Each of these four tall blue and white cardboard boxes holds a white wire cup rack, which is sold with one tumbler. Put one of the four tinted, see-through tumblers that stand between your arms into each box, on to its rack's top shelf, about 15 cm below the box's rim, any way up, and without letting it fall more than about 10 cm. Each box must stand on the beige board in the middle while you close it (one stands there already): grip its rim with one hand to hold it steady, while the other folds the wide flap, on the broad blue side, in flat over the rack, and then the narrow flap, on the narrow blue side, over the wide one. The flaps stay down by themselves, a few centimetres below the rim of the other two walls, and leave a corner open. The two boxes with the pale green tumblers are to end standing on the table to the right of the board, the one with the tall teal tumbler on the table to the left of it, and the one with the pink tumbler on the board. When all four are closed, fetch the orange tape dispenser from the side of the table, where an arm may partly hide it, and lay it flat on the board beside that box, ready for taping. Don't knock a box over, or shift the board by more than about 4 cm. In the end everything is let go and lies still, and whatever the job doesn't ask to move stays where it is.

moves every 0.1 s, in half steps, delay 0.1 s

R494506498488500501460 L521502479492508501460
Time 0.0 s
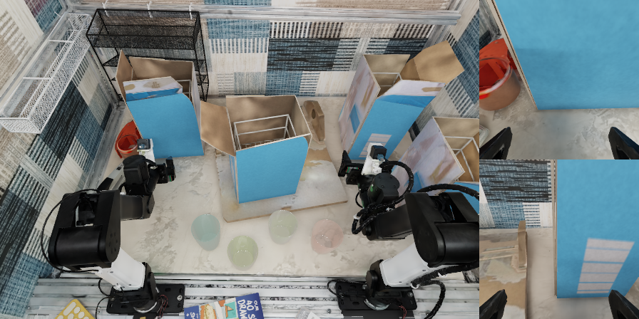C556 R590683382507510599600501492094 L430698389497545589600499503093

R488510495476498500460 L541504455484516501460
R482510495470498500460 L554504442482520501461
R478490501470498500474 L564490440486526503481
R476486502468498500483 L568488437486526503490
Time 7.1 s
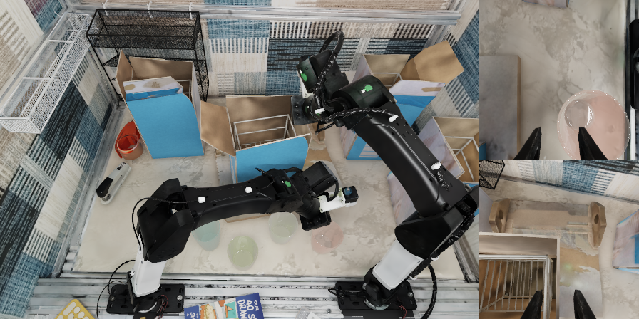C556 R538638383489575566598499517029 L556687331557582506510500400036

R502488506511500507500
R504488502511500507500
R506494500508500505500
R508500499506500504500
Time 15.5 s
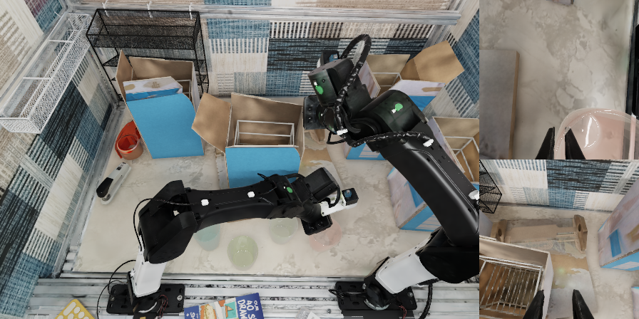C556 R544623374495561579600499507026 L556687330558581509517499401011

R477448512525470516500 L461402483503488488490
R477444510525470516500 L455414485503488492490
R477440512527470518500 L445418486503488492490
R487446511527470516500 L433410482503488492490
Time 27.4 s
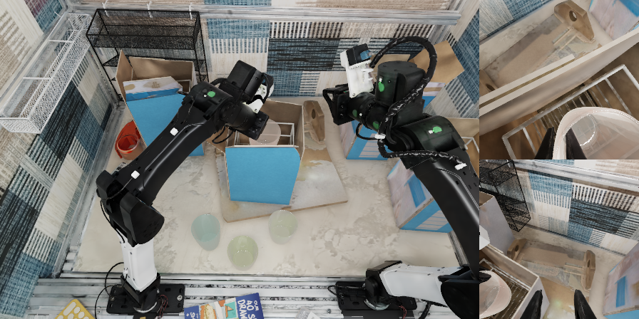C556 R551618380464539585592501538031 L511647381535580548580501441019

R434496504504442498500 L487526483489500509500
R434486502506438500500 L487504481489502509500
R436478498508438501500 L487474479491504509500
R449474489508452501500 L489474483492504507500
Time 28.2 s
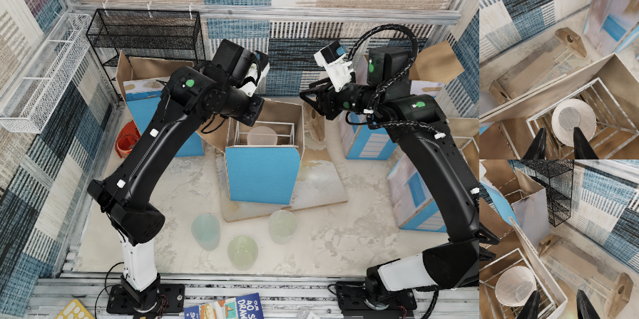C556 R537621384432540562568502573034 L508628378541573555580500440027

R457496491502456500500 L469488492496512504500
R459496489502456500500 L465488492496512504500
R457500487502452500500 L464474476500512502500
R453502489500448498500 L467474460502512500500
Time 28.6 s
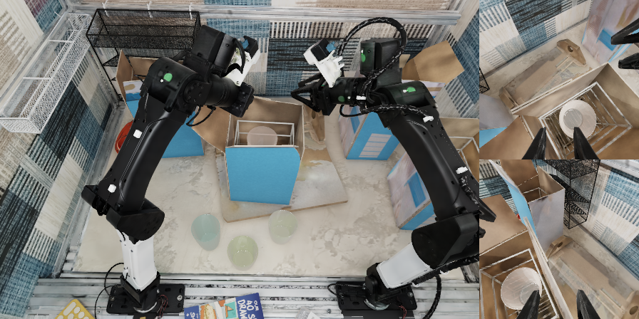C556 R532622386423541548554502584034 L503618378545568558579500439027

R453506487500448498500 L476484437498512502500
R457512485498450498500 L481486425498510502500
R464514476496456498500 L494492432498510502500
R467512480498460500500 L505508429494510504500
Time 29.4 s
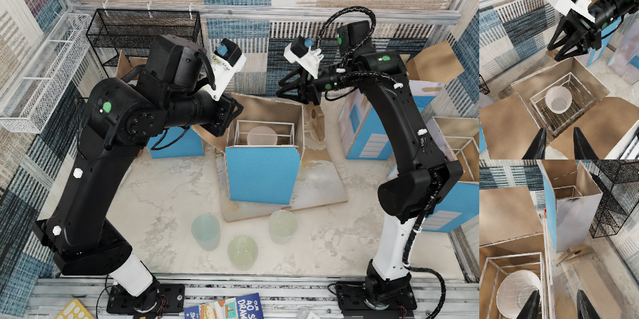C556 R523626391412543520522500598034 L498604355555559559573500432027

R475520482498478498500 L524532434496504504500
R475520480498482496500 L528542440498506502500
R476522478496486496500 L532552444498506502500
R480516477496488498500 L530548468
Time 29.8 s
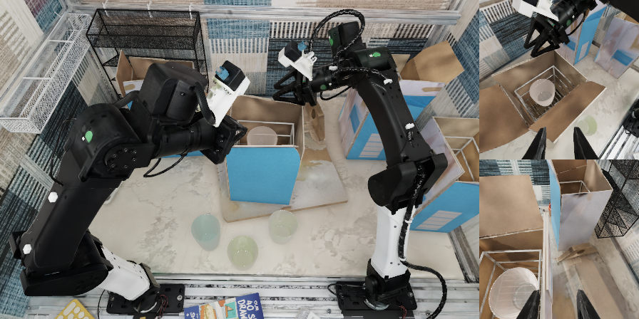C556 R521630392412546514515499599034 L500606340559558556569500427027

R481518479496492496500 L533550478498504504500
R483526481494492494500 L533560486500504504500
R481530483493494492500 L535582486499506508500
R483524485495494492500 L533578490499506508500
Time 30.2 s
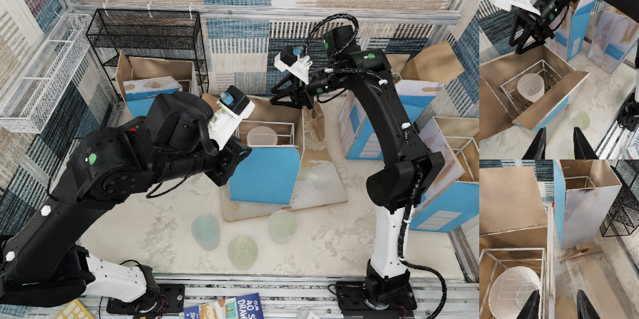C556 R519633391413547512513500599034 L502612334562557554566499425027

R485524485495494492500 L530562502500504506500
R487520487496496494500 L529554508
R487520487494496494500 L527552512500504506500
R489518489494496496500 L525550512498504506500
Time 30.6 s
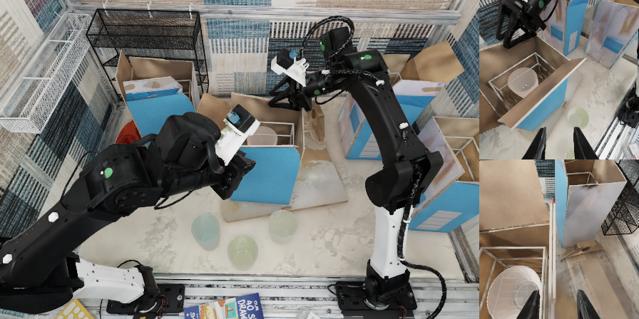C556 R518635391414550511513499599034 L504618332563557553565500424027

R489512487496496498500 L523550511498504506500
R489512489496494498500 L522548507499506508500
R489510487496494498500 L518548507499506508500
R489502487 L519546509499506510500
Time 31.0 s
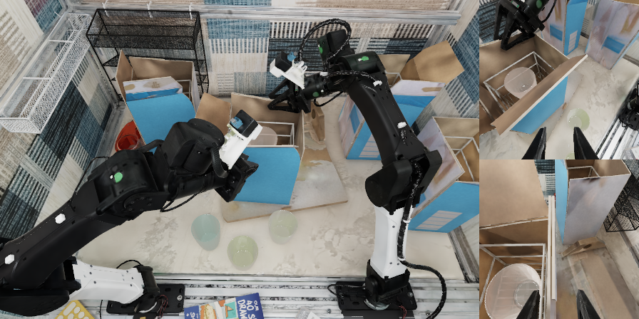C556 R518637391415551511513501599034 L505622333563556553564500424027

R487504487 L517550509497506510500
R489504487 L515546509497504510500
R487504487 L513542507497504510500
R489504487 L512536503497504510500
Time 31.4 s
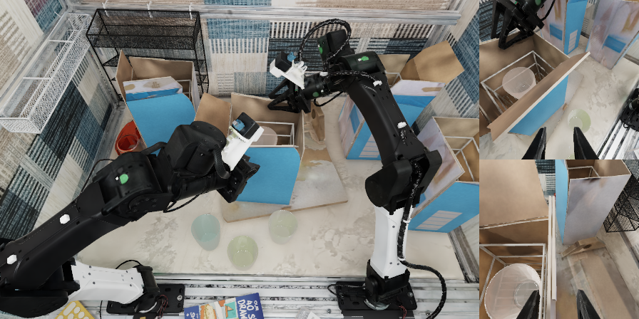C556 R518637391415551511513500599034 L506624334564556553564500423027

R489504487 L512534503497504510500
R491504489 L510536503497504510500
R493502492 L510536503497504510500
R498500496 L510532503497504510500
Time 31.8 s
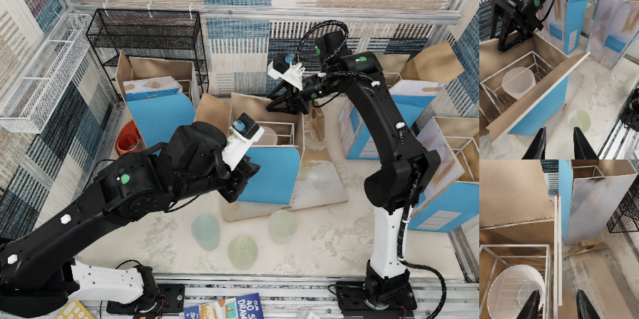C556 R517638389415551509511501599034 L506624334563556553564500423027

R500496498 L508524503499504508500
R500494498 L506516504
R500494498 L504512502
L502504502
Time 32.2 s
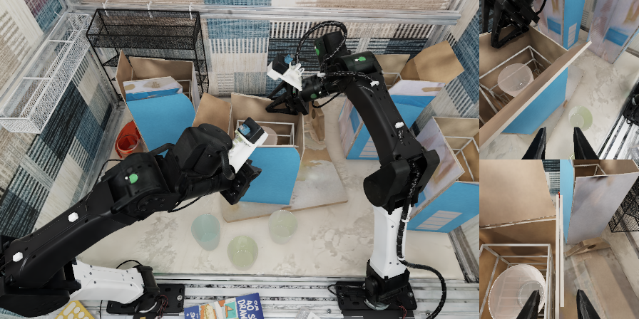C556 R517638389415552508510502599034 L507628334562559551562502422027

hold
hold
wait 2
R498498500500500500467 L500498500500498498473
R500498500500500500467 L500498500500498498473
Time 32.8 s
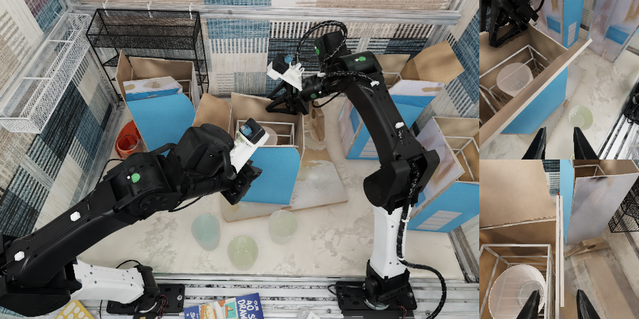C556 R517638389415552508510502599024 L507628334562560551562502422019

R498498500500500500486 L500498500500498498489
R498498498500500500495
R498498500500500500495
R498500500500500500495
L501496518498494502500
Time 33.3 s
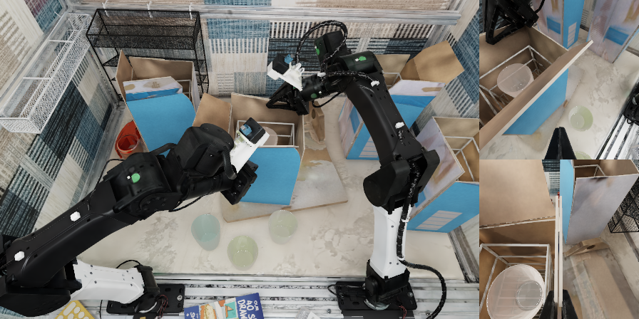C556 R517638389415552508510501599006 L507628334562559551562502422000

L501494538496488504500
L500476558496490504500
L496462566496496504500
L495458569496504506500
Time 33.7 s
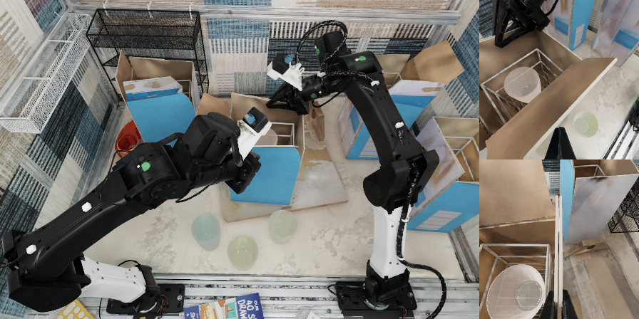C556 R517638389415552508510501600006 L509626342559560554567501426000

L499466568495510508500
L501484550493512511500
L503512548493516513500
L505532548493518514500
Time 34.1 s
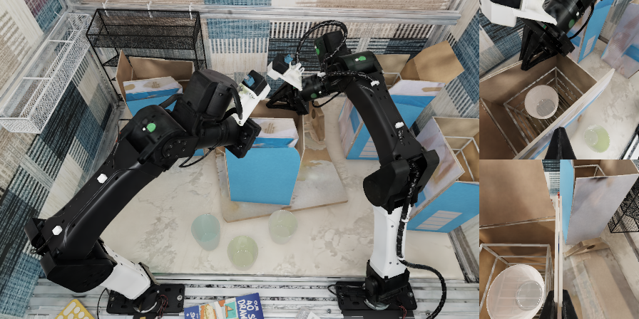C556 R517638389415552508510501600006 L509620355558561554568501427000

L505532546495516512500
L509544546497518512500
L513554539499520510500
L512548535501518508500
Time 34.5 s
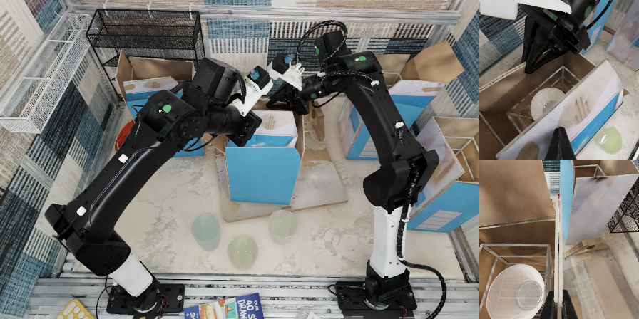C556 R517638389415552508510501600006 L509626364557566549564502423000

L516558533503518508500
L520562531505520510500
L518562523505520510500
L515552519507520508500
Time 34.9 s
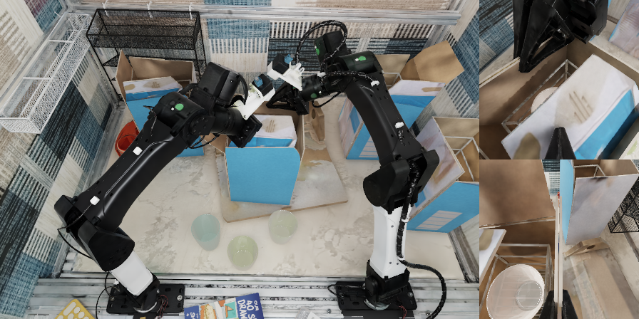C556 R517638389415552508510501599006 L510636369556570545559504419000

L513542513506516506500
L509536509506512502500
L506524506504508500500
L504524504
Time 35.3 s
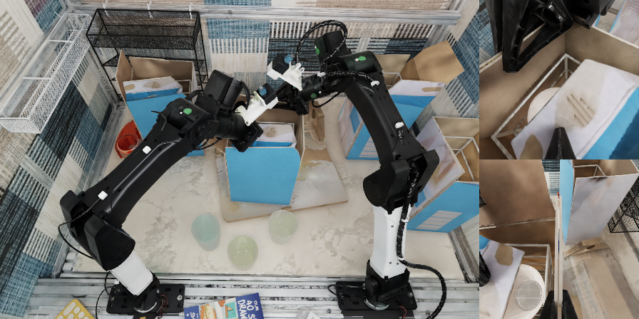C556 R517638389415552508510501599006 L512642370558569543554508416000

L502504500500506504500
L498486496498508506500
L489470485501512508500
L480456475503514508500
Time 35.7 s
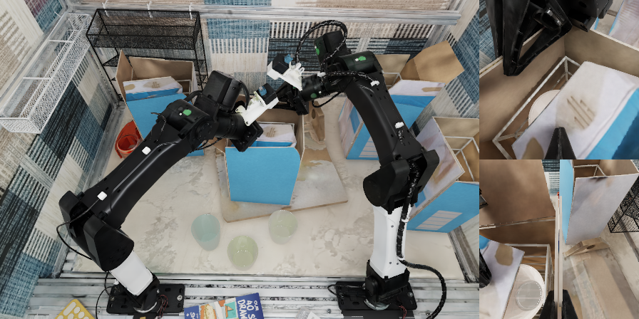C556 R517638389415552508510501599006 L512641371559568544552509415000

L463452454503516508500
L450450441503516508500
L450452439504514506500
L441450430506512500500
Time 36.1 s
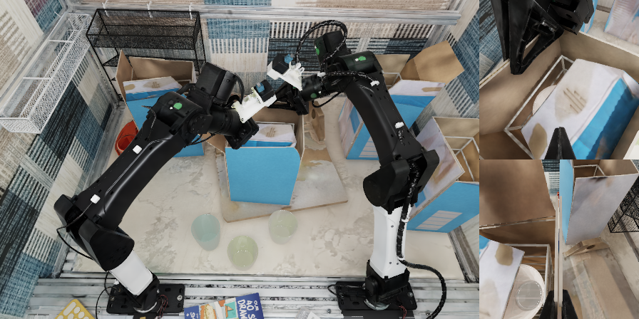C556 R517638389415552508510501599006 L509636367558570541547512413000

L433456426506512496500
L431470428504510496500
L427492433502508496500
L430508437500508494500
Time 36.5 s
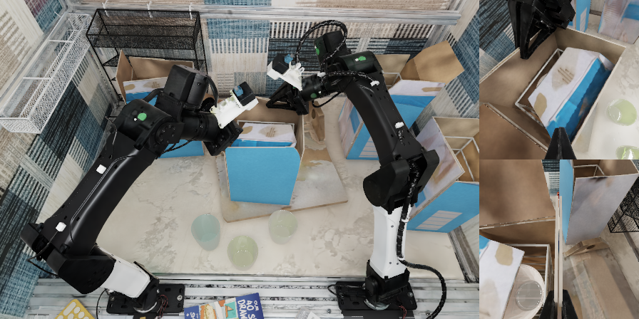C556 R517638389415552508510501599006 L498628359562566544546515412000

L434516444500508494500
L433514458503510490500
L434516468505510486500
L440516476505512486500
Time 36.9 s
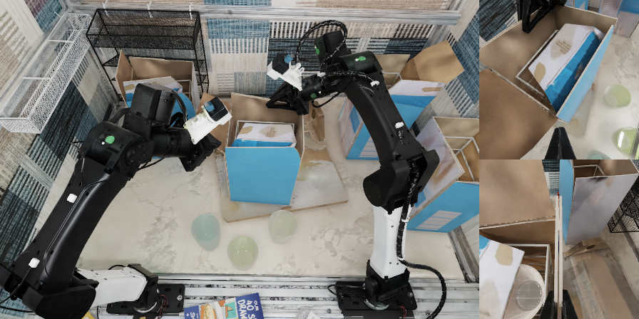C556 R517638389415552508510501599006 L483633352563564544548513413000

L447516493507514484500
L454516509509516479500
L465516514507516482500
L478512530509518479500
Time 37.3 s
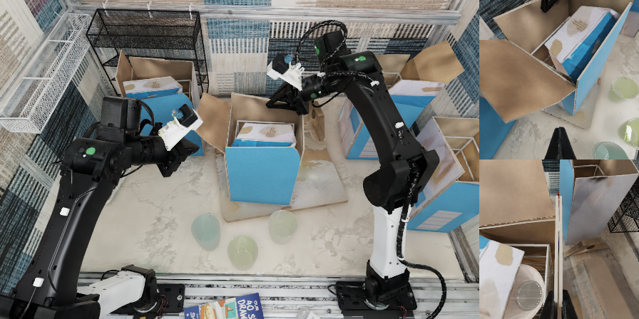C556 R517638389415552508510501599006 L473637354566560546551510414000

L489502545511518477500
L493504549507516480500
L502498558505514480500
L514486563507512480500
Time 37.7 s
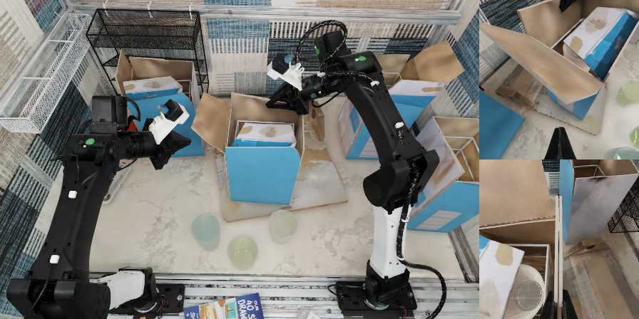C556 R517638389415552508510501599006 L469641363572553545549506413000

L515478549507510482500
L523460549509508481500
L533444546509506481500
L551426537507504482500
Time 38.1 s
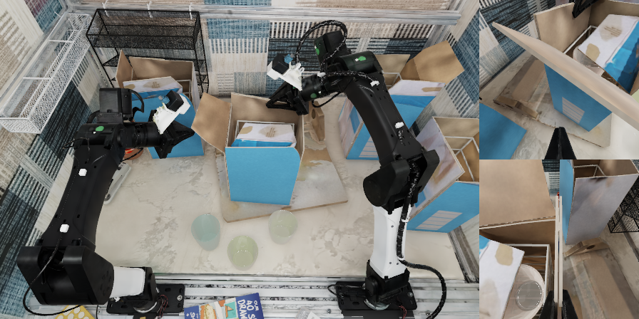C556 R517638389415552508510501599006 L470641372576548544548504412000

L566422522503504482500
L576422499501502486500
L576424491499496492500
L554446492498494496500
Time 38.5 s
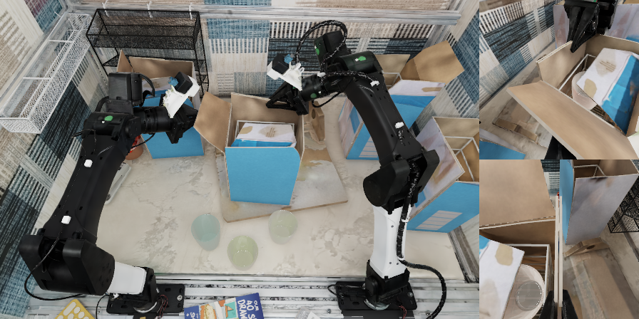C556 R517638389415552508510501599006 L480631375580541543546503411000

L556462494494490502500
L562478498490486507500
L564484498491488509500
L566506500487486513500
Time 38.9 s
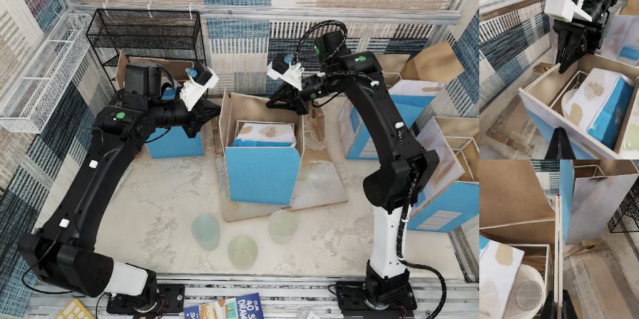C556 R517638389415552508510501599006 L491625373579542544547503412000

L561526506485484517500
L559534506485484519500
L547546509485486519500
L529546510487486517500
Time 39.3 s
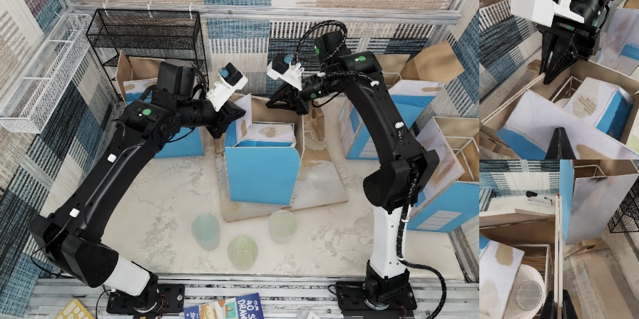C556 R517638389415552508510501599006 L503628373575550544550502413000

L519542511489488515500
L517536509491490515500
L514530507493492513500
L510518503495494508500
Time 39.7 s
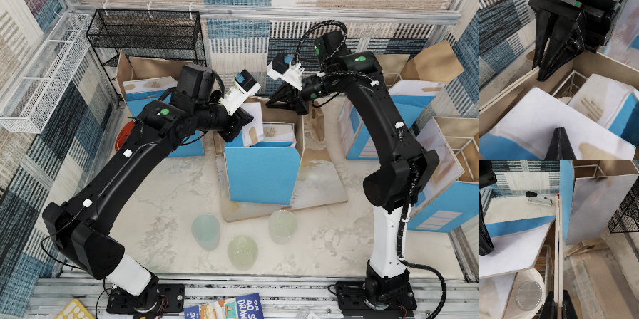C556 R517638389415552508510501599006 L507635374569557545553501415000

L504514502496496506500
L504512500496498506500
L504518500496500506500
L506522500494500506500
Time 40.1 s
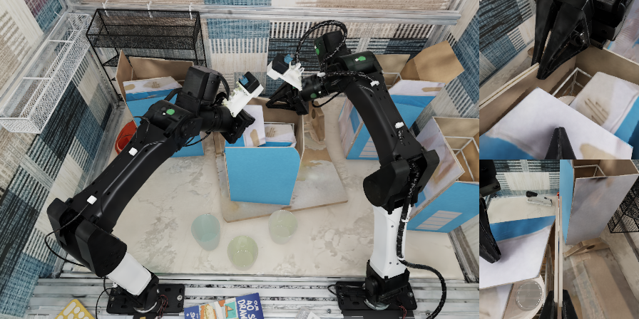C556 R517638389415552508510501599006 L508637375567559545555502417000

L506526500494500506500
L506528500494500506500
L506524498494500506500
L506520498496500506500
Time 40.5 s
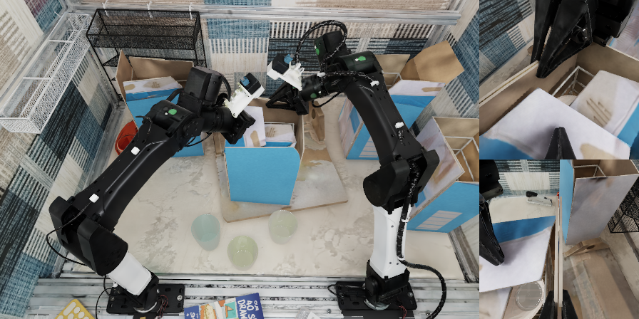C556 R517638389415552508510501599006 L508638375566560545555502417000

L506518498496500504500
L506518498496500504500
L506518498
L506516498
L504516498
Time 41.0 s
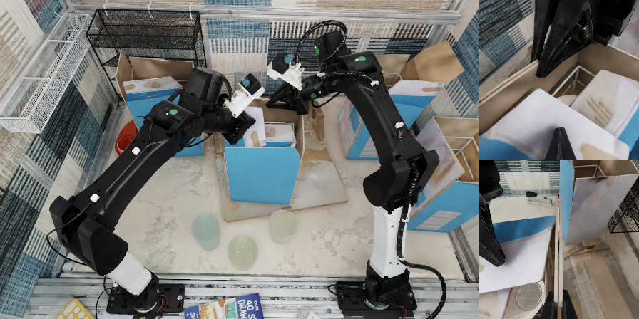C556 R517638389415552508510501599006 L508639375566560546556502417000

L504516498
L504516496496502504500
L499490488496502504536
L493464480496502504536
L483442479496500504524
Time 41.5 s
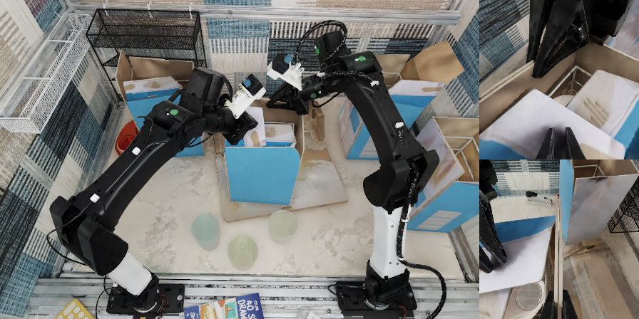C556 R517638389415552508510501599006 L509638374566561544555502416023

L471426484
L464418478498494502500
L458422475498492502500
L463446458496488504500
